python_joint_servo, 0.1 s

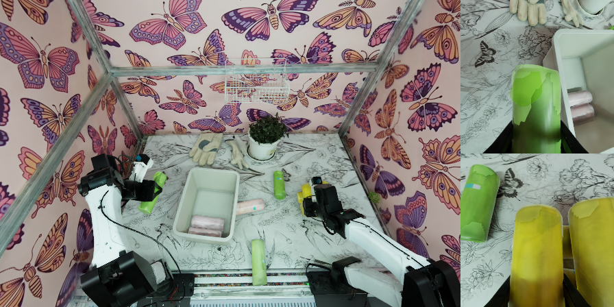R joints 16 62 27 -17 12 10, 276 -262 75, 64 -3 -77, 1 -100 5, 42. L joints 27 74 74 -74 31 35, 263 341 221, 45 -36 -82, -29 -92 26, 42. Camera -118 72 883, 63 0 -77, -1 -100 -1
right.servo_j([0.273, 1.074, 0.471, -0.299, 0.211, 0.170])
right.gripper.move(0.042)
left.servo_j([0.466, 1.283, 1.284, -1.284, 0.543, 0.609])
left.gripper.move(0.042)

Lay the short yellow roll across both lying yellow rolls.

right.gripper.move(0.058)
left.gripper.move(0.020)
